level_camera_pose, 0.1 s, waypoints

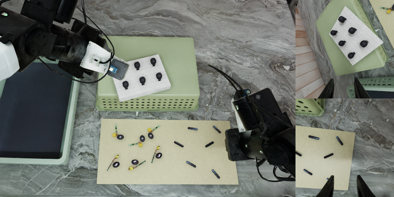R 251 624 192, 1 95 32, 99 -5 11, 38. L -70 516 352, 49 79 36, -37 56 -74, 32. Camera 712, 5 90 44, 100 -6 0
R563656298501595532599495511038 L482629338549579536463556426032

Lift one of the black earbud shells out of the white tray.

R559658289501599511599498513037 L490630335536591523434542438032
